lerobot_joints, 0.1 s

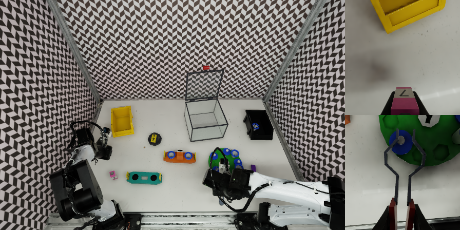R joints 66 70 41 -55 18 69, 127 -145 82, 32 -4 -95, -7 -100 2, 27. L joints 26 85 46 -26 18 35, 312 402 71, 48 -9 -87, -21 -98 -1, 23. Camera -117 62 886, 63 1 -77, 0 -100 -1
{"right_j1.pos": 66.0, "right_j2.pos": 69.7, "right_j3.pos": 41.4, "right_j4.pos": -55.1, "right_j5.pos": 17.5, "right_j6.pos": 69.1, "right_grip.pos": 29, "left_j1.pos": 25.9, "left_j2.pos": 84.6, "left_j3.pos": 45.8, "left_j4.pos": -26.0, "left_j5.pos": 17.6, "left_j6.pos": 34.7, "left_grip.pos": 24}

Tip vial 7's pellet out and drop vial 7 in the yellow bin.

{"right_j1.pos": 66.0, "right_j2.pos": 69.7, "right_j3.pos": 41.4, "right_j4.pos": -55.1, "right_j5.pos": 17.5, "right_j6.pos": 69.1, "right_grip.pos": 29, "left_j1.pos": 23.4, "left_j2.pos": 92.8, "left_j3.pos": 53.7, "left_j4.pos": -29.6, "left_j5.pos": 23.0, "left_j6.pos": 46.8, "left_grip.pos": 18}
